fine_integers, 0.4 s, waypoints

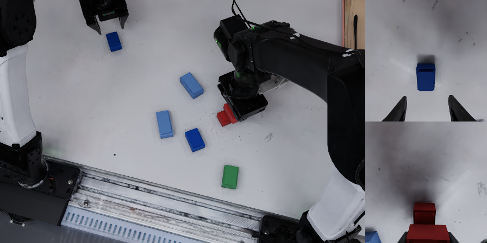R 256 -105 49, 0 1 -100, -78 -63 0, 47. L 403 257 69, -1 0 -100, 55 -84 -1, 53. Camera -97 -71 720, 40 11 -91, 25 -97 -1
25629,-10463,4907,-28310,13496,52,4696,40250,25715,6906,-30029,-8961,199,5252

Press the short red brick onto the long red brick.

25385,-10496,4716,-28413,13545,93,3272,40245,25716,6913,-30012,-8953,185,5196
